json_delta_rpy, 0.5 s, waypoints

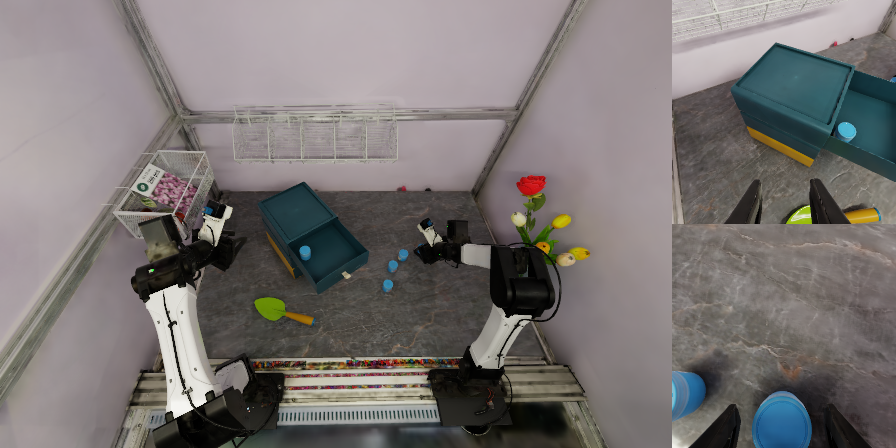R 440 -273 30, 57 32 -75, 49 -87 0, 53. L 281 306 331, 75 -42 -51, -48 -88 1, 34. Camera -126 70 891, 62 -2 -78, -2 -100 1

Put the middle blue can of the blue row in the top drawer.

{"right": {"position": {"x": -0.1, "y": 0.1, "z": 0.2}, "grip": 0.29}, "left": {"position": {"x": 0.0, "y": -0.1, "z": 0.0}}}
